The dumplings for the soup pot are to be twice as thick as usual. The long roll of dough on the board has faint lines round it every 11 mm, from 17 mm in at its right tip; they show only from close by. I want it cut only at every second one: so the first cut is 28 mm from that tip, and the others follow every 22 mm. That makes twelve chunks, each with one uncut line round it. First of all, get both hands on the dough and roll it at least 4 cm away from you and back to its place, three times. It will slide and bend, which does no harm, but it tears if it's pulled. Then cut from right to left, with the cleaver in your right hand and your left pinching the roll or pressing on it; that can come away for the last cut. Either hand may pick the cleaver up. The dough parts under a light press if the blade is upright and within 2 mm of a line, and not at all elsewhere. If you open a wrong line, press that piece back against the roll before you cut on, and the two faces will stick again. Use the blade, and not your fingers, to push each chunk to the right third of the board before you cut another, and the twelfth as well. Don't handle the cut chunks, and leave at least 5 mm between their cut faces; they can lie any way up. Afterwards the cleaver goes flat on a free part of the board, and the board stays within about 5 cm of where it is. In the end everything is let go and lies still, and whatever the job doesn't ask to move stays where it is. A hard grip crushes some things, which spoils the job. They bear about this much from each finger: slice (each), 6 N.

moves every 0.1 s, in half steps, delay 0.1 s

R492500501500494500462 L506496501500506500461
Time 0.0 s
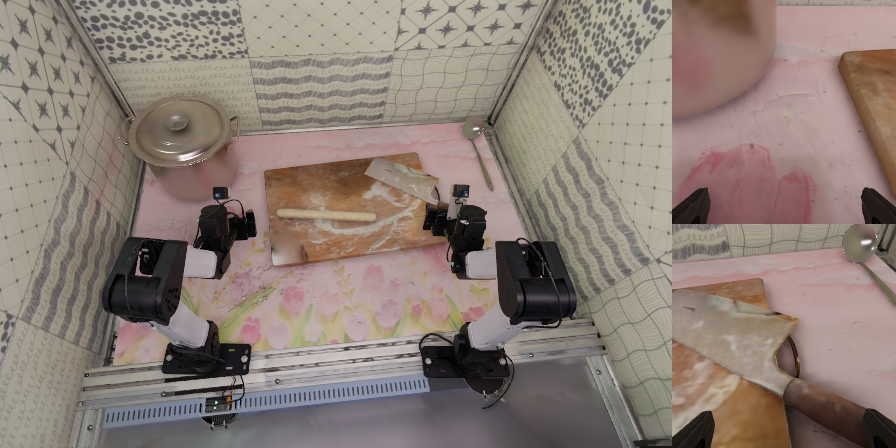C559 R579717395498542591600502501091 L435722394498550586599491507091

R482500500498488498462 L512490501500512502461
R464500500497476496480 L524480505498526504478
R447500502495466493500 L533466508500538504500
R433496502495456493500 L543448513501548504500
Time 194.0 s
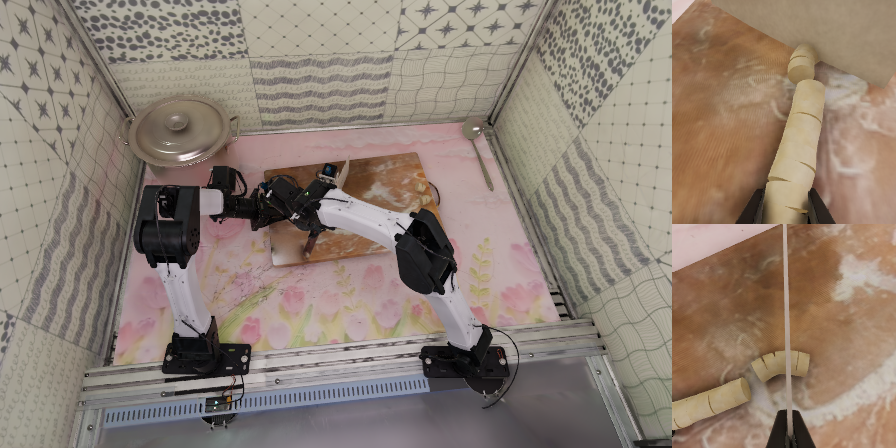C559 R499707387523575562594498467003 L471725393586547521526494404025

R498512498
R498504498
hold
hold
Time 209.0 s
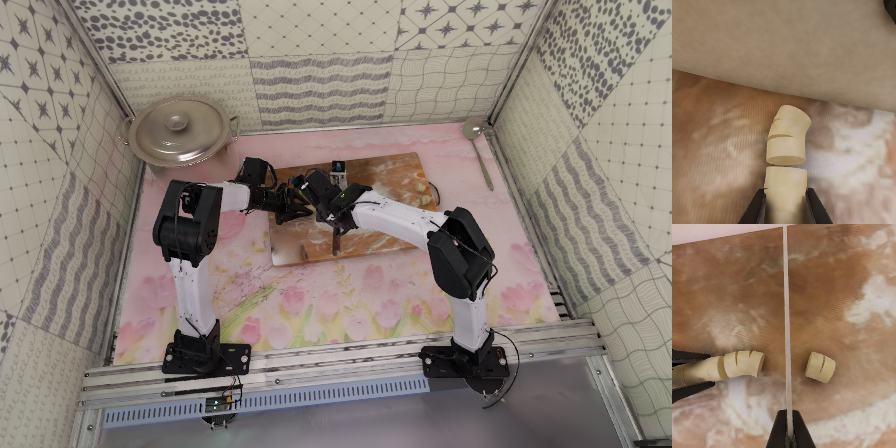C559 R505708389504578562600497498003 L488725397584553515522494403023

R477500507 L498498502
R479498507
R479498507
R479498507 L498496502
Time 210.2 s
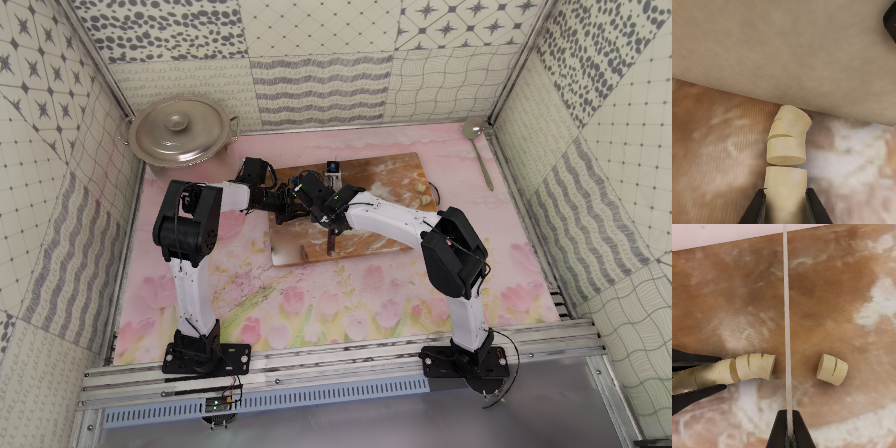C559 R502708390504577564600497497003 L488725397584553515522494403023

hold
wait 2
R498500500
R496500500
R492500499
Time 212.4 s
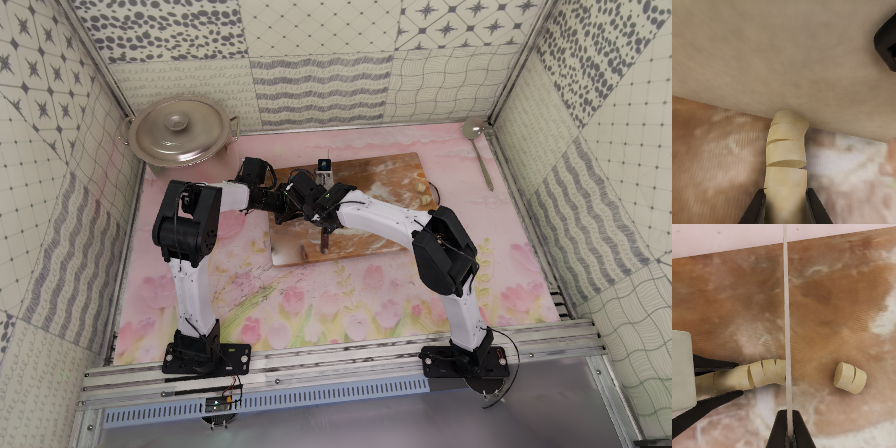C559 R498708391504576565600496499003 L488725397583553516522494403023

R481504488496492503498
R481504488496494503498
R483504490496494503498
R483504490498494504498
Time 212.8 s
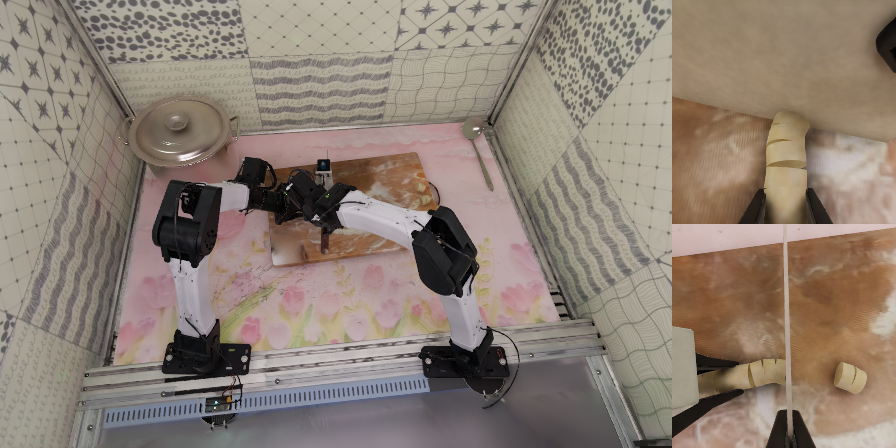C559 R497708391504576565600495500003 L488725397583553516522494403023

R487504492498496504498
R489504493498496504498
R491504495497498506498
R491504495
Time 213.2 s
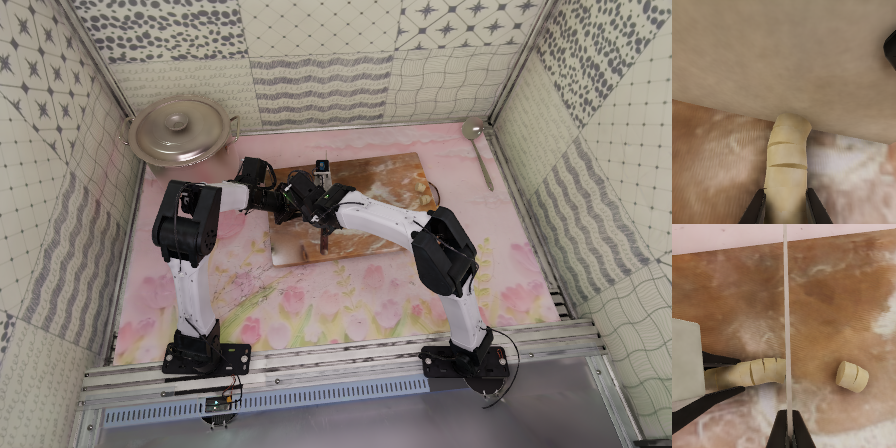C559 R497708390503576565600495501003 L487725397583553516523494403023

R491502495
R493502495
R492502497
R492502497
R492502497
R492502497
R494502497
R494502497
R494502497
R494502497
R494502497
R494502497
R494500497
R496502498
R496500498
R496500498
R496500498
R496500498
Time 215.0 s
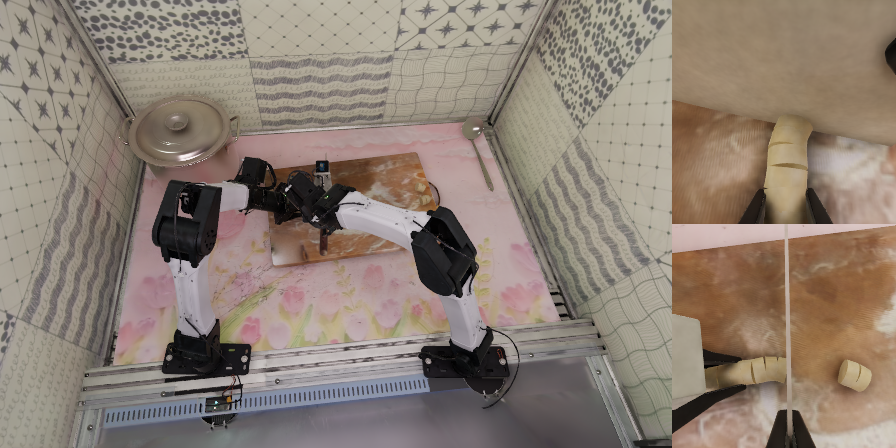C559 R497708390503576565600495501003 L487725397583554516523494403023

R494498497
R494498497500496502498
R492498499
R488498499500494500498
R486498498498492500498
R484498498498490500498
R480498498500488500498
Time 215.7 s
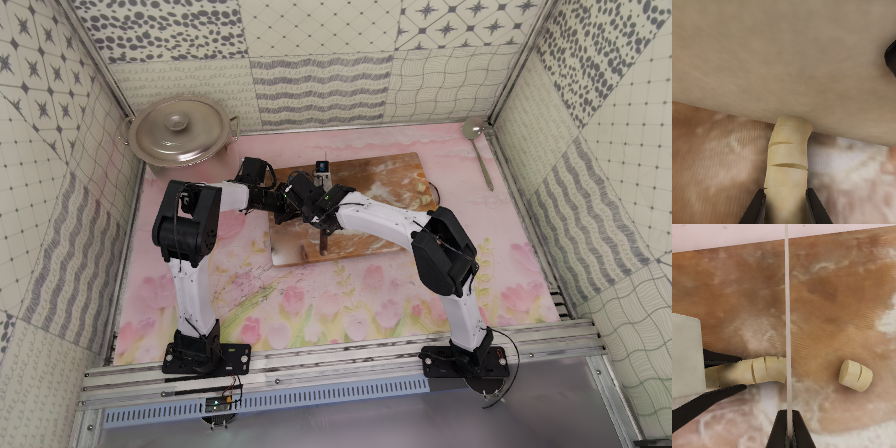C559 R497708390503576565600495502003 L487725397583554516523494403023

R478498497500488502498
R478498497500488502498
R476498497500488504498
R476498497500490504498
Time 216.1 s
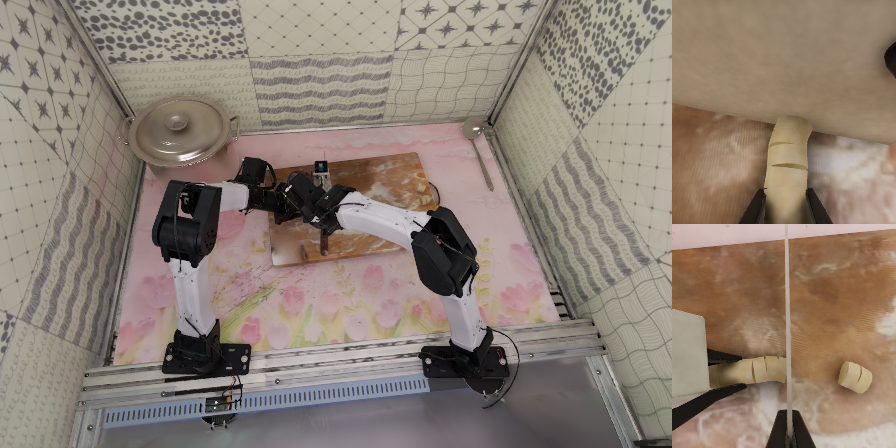C559 R497708390502576565600494504003 L487725397583554516523494403023

R478498497500490504498
R476498497499492506498
R476498497499492506498
R478498497499492506498
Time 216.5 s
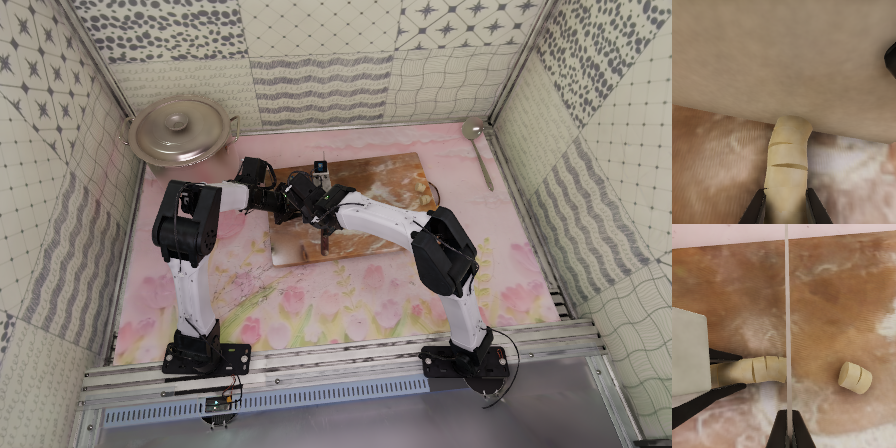C559 R497708390502576565600493505003 L487725397583554516523494403023

R478498497499492506498
R478498497499492506498
R478498497499492506498
R478498497499492506498
R478498497499492506498
R478498497499492506498
R478498497499492506498
R478498497499492506498
R482498498499494506498
R484498496499494506498
R494496497499496506498
R502496496499496506498
R512496497498500504498 L500498500
R523496497498502504498 L498494500500502500500
R520496498 L498494500
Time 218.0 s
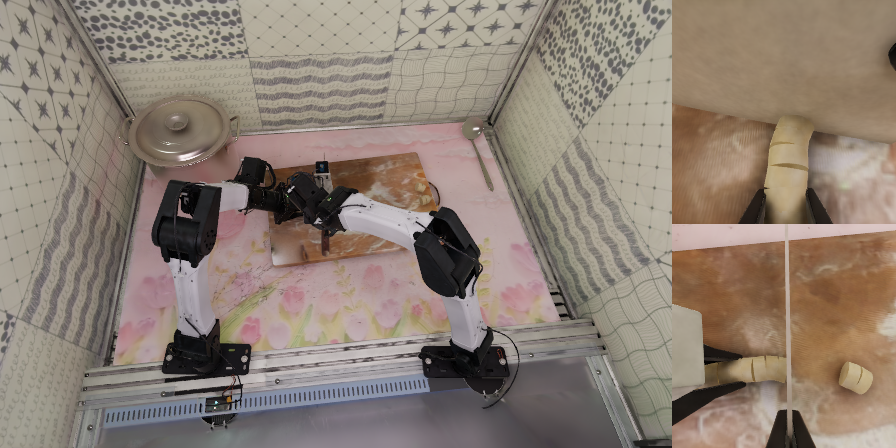C559 R497708390500576565600496505003 L487725397583553516523494403023

R529494497498504500498 L494492499500506500500
R534496498497506496498 L494490497500508500500
R538494499497508496498 L494490497498510500500
R544494501497510492498 L495492493496512500500
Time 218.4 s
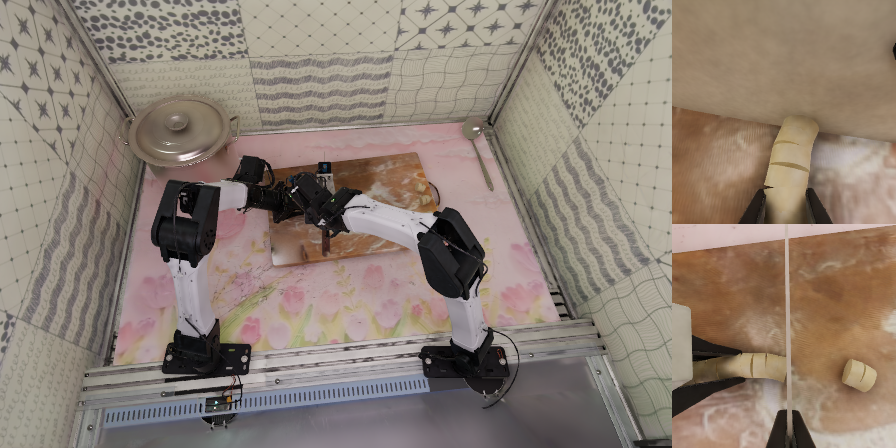C559 R496708389496577564600501505003 L485724398583554517521497402023

R554494505499512488498 L495496491494516497500
R558494507502512484498 L500502486490516497500
R559492509502512482498 L502506482489516495500
R561492510502512480498 L505512478487512494500
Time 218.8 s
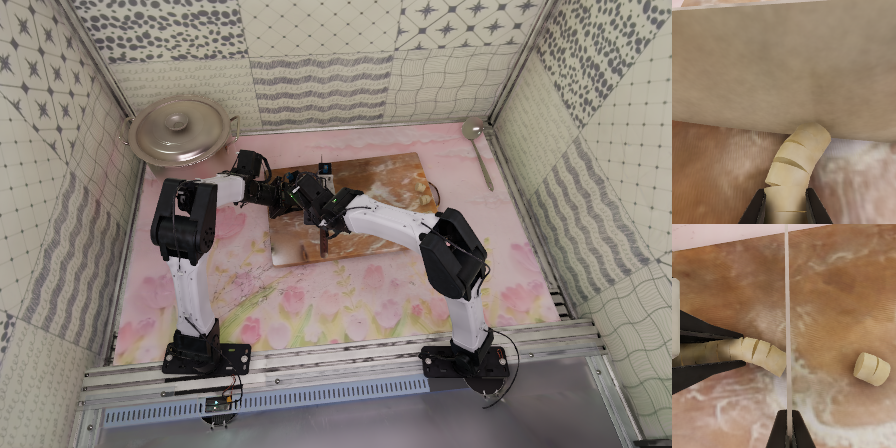C559 R495708388492577563600505506003 L484723400582555514516501401023

R561492511502512480498 L507518477485508494500
R561492511503512478498 L507516477485506494500
R561492511505512478498 L505516478485504494500
R561492511505512478498 L505514478485504494500
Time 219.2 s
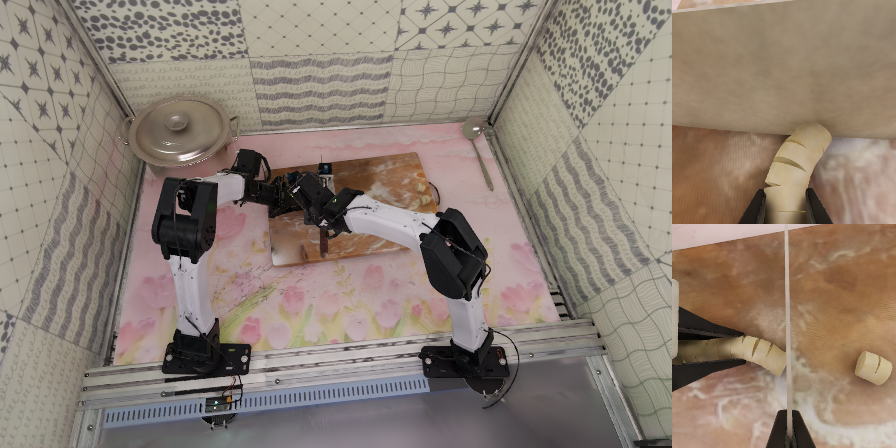C559 R495708388492578562600506506003 L484724400583554513515502401023

R559494511505512478498 L505514478482504496500
R553494511505512478498 L505516478482504496500
R547496512506512481498 L505516478482504496500
R541496513508510483498 L503514478484504496500
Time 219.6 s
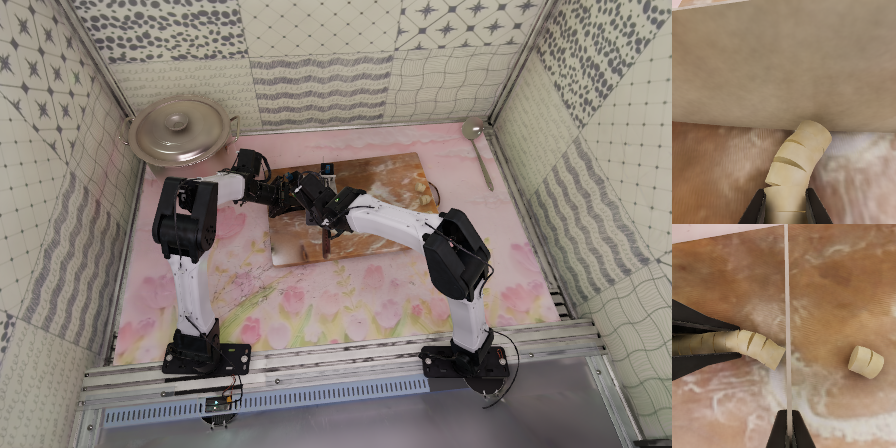C559 R497708387493579561600505506003 L484724400584553512514501401023

R537496515508510483498 L501512478486502498500
R530496516508510485498 L500512480488502501500
R524496515509508489498 L500510482490502501500
R514494514509506493498 L501508488494500501500
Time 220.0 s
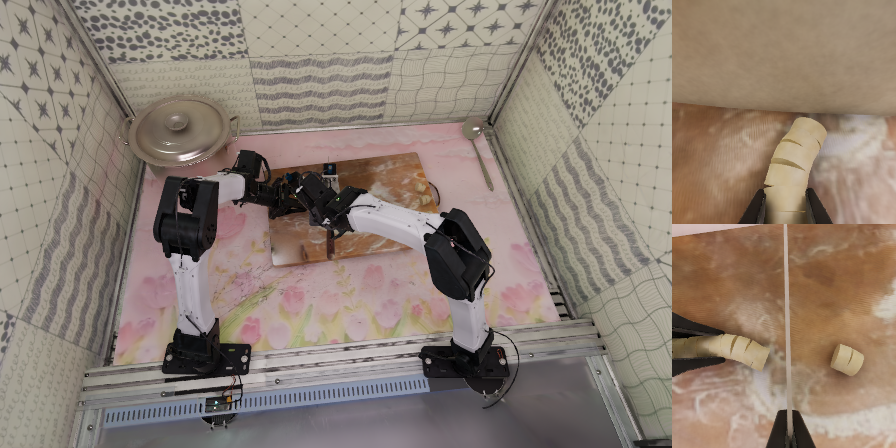C559 R501708387500579561600498503003 L484724398584553510513497401023

R503494512508504499498 L501506492
R493496507 L501506494
R490498503 L501506494
R488498503 L501506494
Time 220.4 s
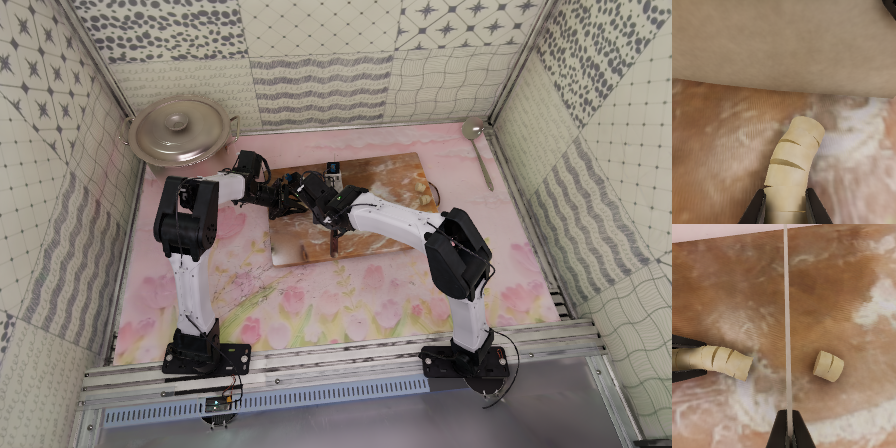C559 R503708388503577563600496501003 L484724398584553509513497401023

R490500503 L501506494
R494500503 L501506494
R496502501 L501504494
R498504500 L500504496
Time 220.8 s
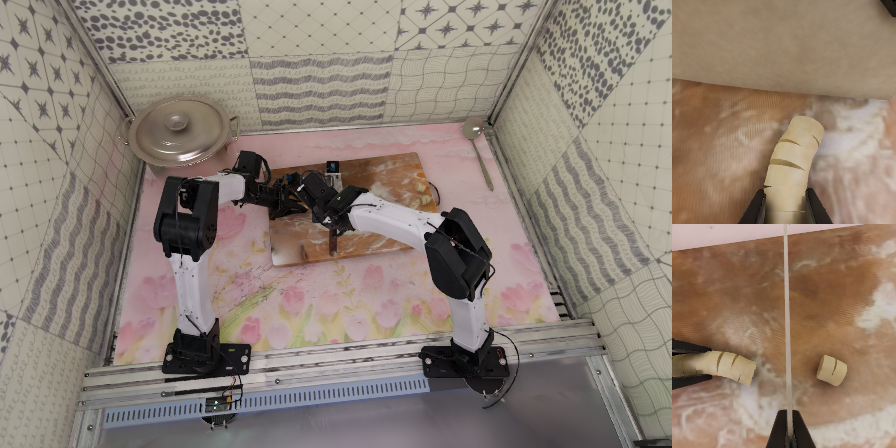C559 R502707389502577564600497501003 L484725398585553509513497401023

R498504498 L500504496
R500504498 L500504496
R500506498 L500504496
R500504498 L500502496
R498504498 L500502496
L500502496
L500502496
L500502496
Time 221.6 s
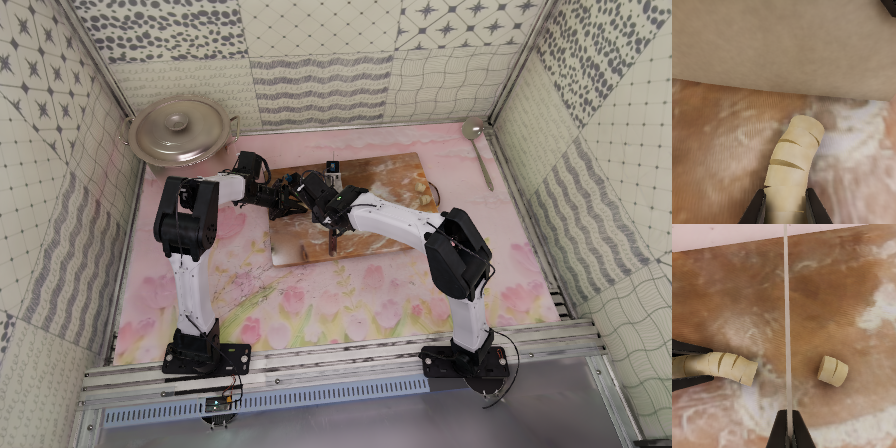C559 R502707389502576564600497501003 L484725398585552509513497401023

L499502496
R502502500498504500498 L500502496
R502504500498510500498 L500502496
R506504501498518500498 L499502496
R508502503498524500498 L499502496
R507496505502528498498 L499502496
R510494503502530498498
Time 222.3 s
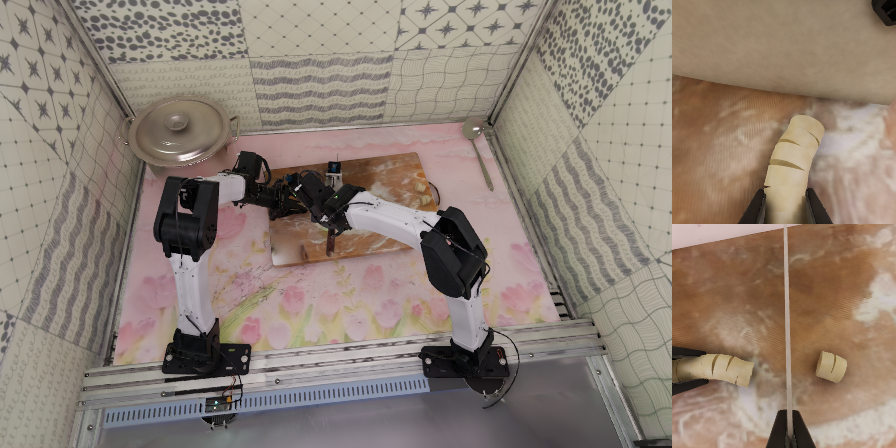C559 R503708390506578563600498492003 L484725398584553510513497401023

R512494501502530496498
R514494498502530496498
R516494498503528494498
R517494496503524494498
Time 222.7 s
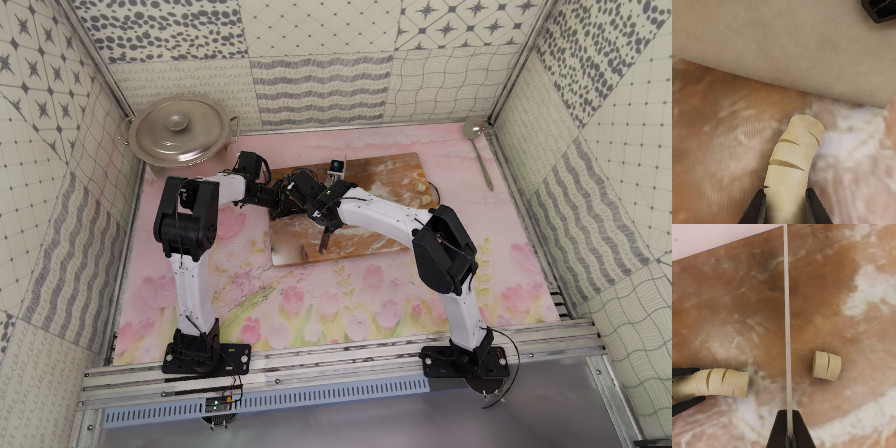C559 R503708390514578561598499479003 L484725398584553510513497401023

R519494494503518494498
R523494491501512494498
R527494491501506492498 L500500498498502500529
R531494490501504492498 L500500498498500500529
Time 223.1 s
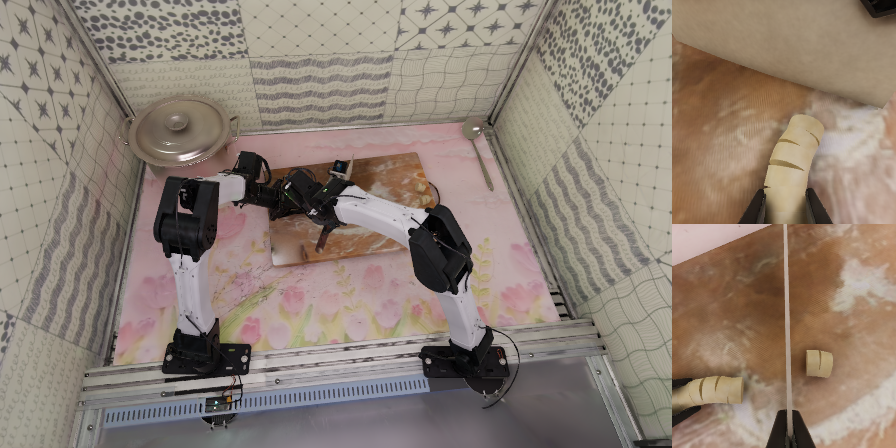C559 R504708390517578561596500473003 L485725396584553508513495401035

R536494488501494492498 L497500508502500500517
R542494485501486490498 L496500518506498499500
R550494484499472490498 L497496522508498499500
R556494485497458490498 L499494522510498499500
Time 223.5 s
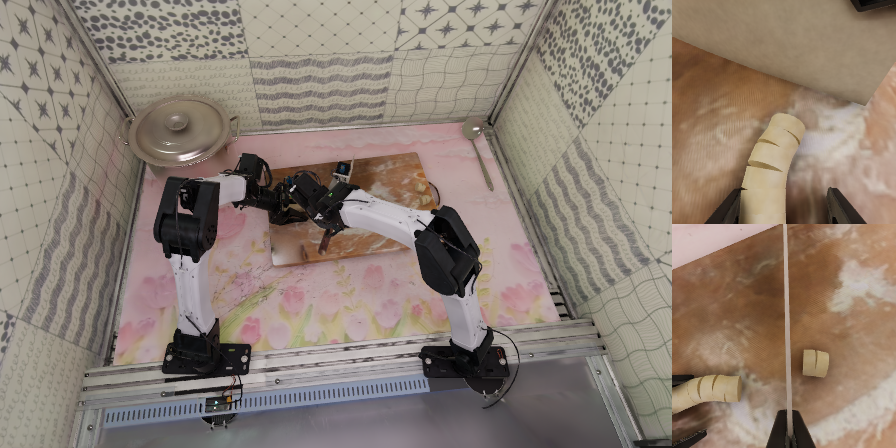C559 R507708389513576564597502477003 L485725395584554506512491401051

R574494487497452490498 L503492523510500499500
R582494490497448492498 L506490521510502499500
R561494493497458492498 L506490521510502499500
R559492497499464494498 L509488521510506499495
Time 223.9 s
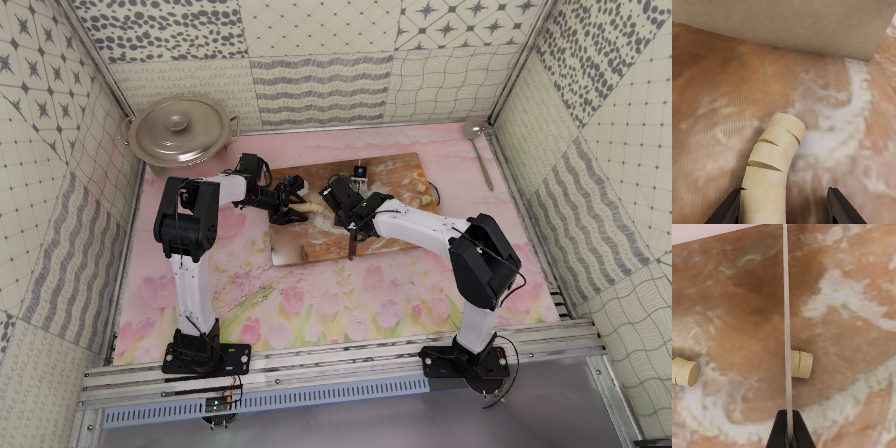C559 R522708386504577564600498496003 L485725395584554505512491401051

R554492501500468498498 L513488522510510497495
R569492496500468500498 L517488522512514497495
R553492496498476498498 L516488518515512496500
R554492501500478498498 L520490517515516496500
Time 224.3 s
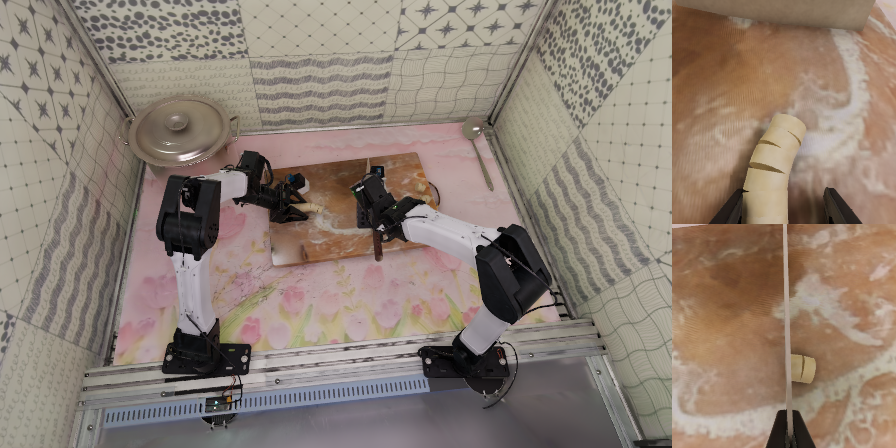C559 R533708387498577563600498506003 L485725395583555502510488401046

R554492501500478502498 L522488517517518494500
R569494498500478502498 L526488517517522494500
R559490499500484500498 L522490515517518494500
R548492502502484500498 L525490513515520492500
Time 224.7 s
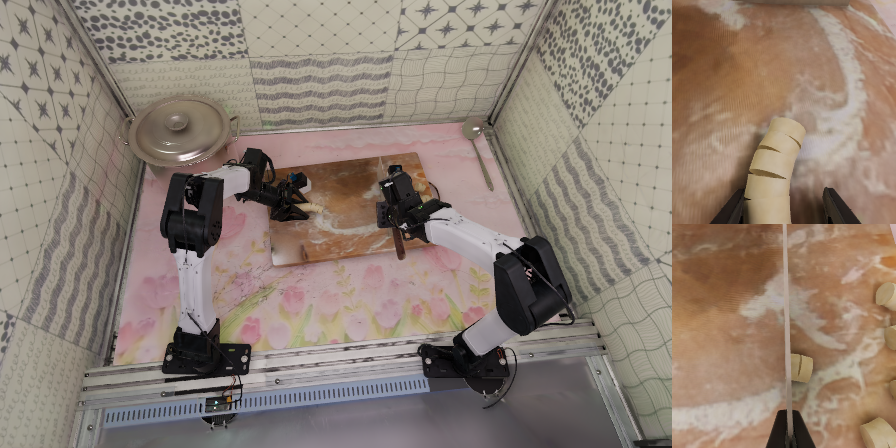C559 R544708388495578563599498511003 L486725395583556497504488401046

R536494502502484502498 L525490511515520492500
R538494501502484502498 L524490515515518492500
R540490503502488502498 L523490513515516490500
R528490501502490502498 L523490513515514490500
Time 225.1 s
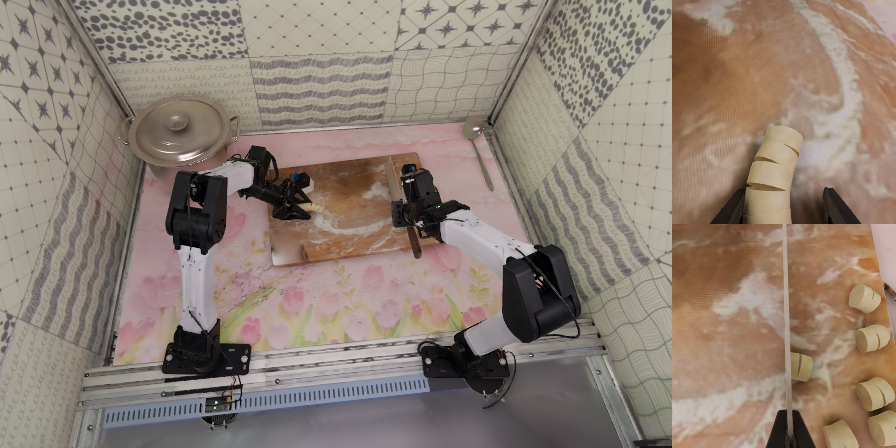C559 R551708388492578562599498515003 L488725395583556492498488401046

R516492500502490502498 L525490513515516490500
R512492499502490502498 L527490513515516490500
R514492500502492502498 L528492516515516490500
R516492500502494502498 L527492513515516490500
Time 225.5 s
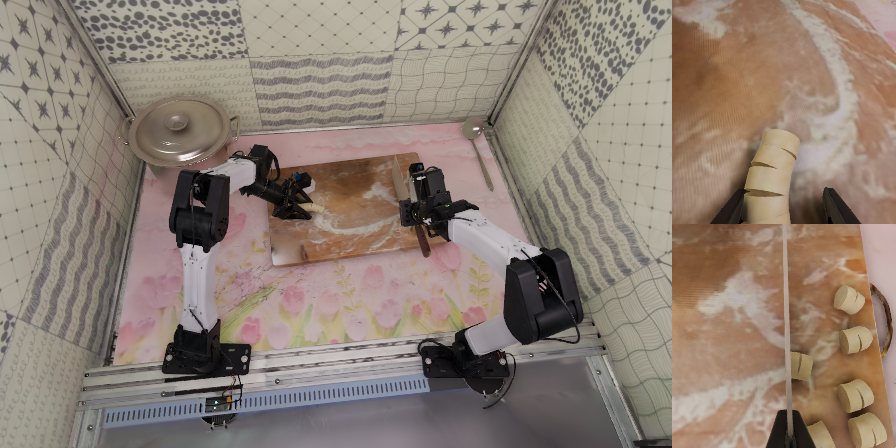C559 R554708389491578561599498517003 L489725395582556488494488401046

R512492499502494502498 L522492515515514490500
R504492497502494502498 L522494515515512490495
R500492496504494502498 L522496515515510490495
R497492496501496504498 L522498515515510492495
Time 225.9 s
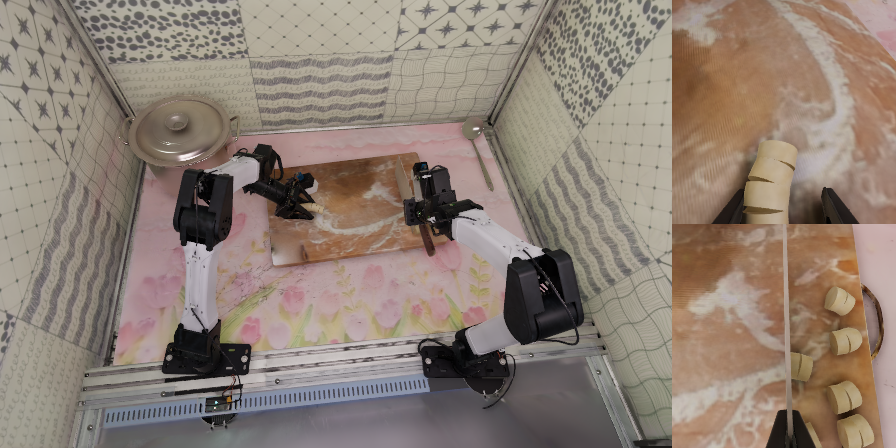C559 R556708389491578561598498518003 L490725394582555485490488401042

R497492496501496504498 L522498515513508492500
R497492496 L522498517513508492500
R497492496 L520498517515508492500
R496492498 L520498517515506492500
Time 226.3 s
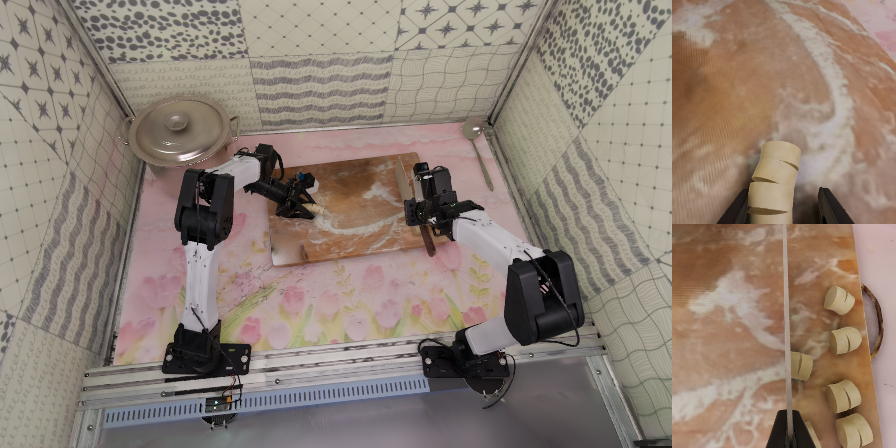C559 R557708389490578561598498518003 L490725394582555484489488401040

R494492501 L520498517515506492500
R494494503 L520498517515506492500
R496494503 L518498514513506492500
R496494503 L516498514513506492500
